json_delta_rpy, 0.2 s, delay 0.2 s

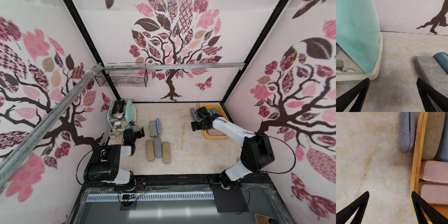R 359 -190 106, 36 4 -93, 12 -99 1, 89. L 375 316 71, 90 1 -43, 3 -100 4, 94. Camera -57 60 801, 64 -1 -77, -2 -100 -1

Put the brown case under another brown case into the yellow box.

{"right": {"position": {"x": -37.7, "y": 46.8, "z": -0.1}, "rotation": {"roll": 0.0, "pitch": 0.0, "yaw": -0.2}, "grip": 0.95}}
